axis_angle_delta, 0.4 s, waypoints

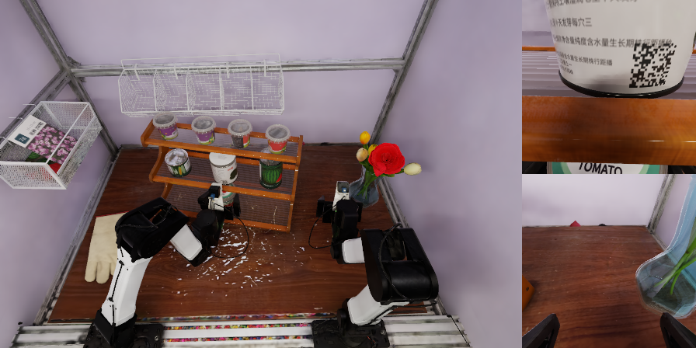R 383 -331 105, 93 -16 -34, -15 -99 7, 92. L 431 56 94, 98 -18 -4, -18 -98 1, 91. Camera -143 -65 871, 65 -1 -76, -2 -100 0

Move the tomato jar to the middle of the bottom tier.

right position: 0.0 0.0 0.0
left position: 0.0 -0.3 -1.1; rotation: 0.55 0.75 -0.37 1.6; gripper: 9.2
